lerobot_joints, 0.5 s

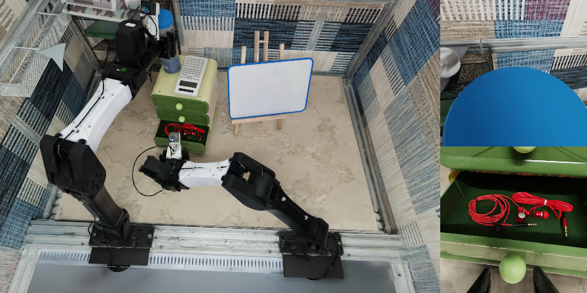R joints 70 139 99 -19 56 54, 306 153 43, 87 1 -50, 0 -100 -2, 42. L joints -14 96 93 -5 -1 0, 532 179 381, 96 -23 -18, -23 -97 1, 64. Camera -144 -7 907, 48 1 -88, 3 -100 1
{"right_j1.pos": 70.1, "right_j2.pos": 138.6, "right_j3.pos": 99.2, "right_j4.pos": -18.9, "right_j5.pos": 55.6, "right_j6.pos": 54.4, "right_grip.pos": 45, "left_j1.pos": -14.2, "left_j2.pos": 96.3, "left_j3.pos": 92.6, "left_j4.pos": -4.8, "left_j5.pos": -0.8, "left_j6.pos": 0.1, "left_grip.pos": 69}

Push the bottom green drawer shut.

{"right_j1.pos": 63.2, "right_j2.pos": 148.3, "right_j3.pos": 109.4, "right_j4.pos": -7.0, "right_j5.pos": 63.3, "right_j6.pos": 43.4, "right_grip.pos": 46, "left_j1.pos": -14.2, "left_j2.pos": 94.2, "left_j3.pos": 89.7, "left_j4.pos": -4.5, "left_j5.pos": -0.4, "left_j6.pos": 0.2, "left_grip.pos": 100}
